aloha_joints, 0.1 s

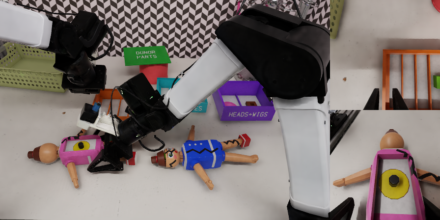R joints 50 116 58 13 -39 -30, 215 119 25, -14 82 -56, 99 14 -4, 90. L joints -28 99 69 -31 -15 -24, 387 148 87, 51 1 -86, 0 -100 -1, 17. Camera -157 -24 480, 76 -5 -65, -4 -100 3
[-0.490, 1.732, 1.199, -0.548, -0.259, -0.424, 0.18, 0.876, 2.028, 1.017, 0.231, -0.677, -0.528, 0.95]

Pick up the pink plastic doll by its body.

[-0.490, 1.732, 1.199, -0.548, -0.259, -0.424, 0.18, 0.877, 2.028, 1.031, 0.258, -0.654, -0.510, 0.96]
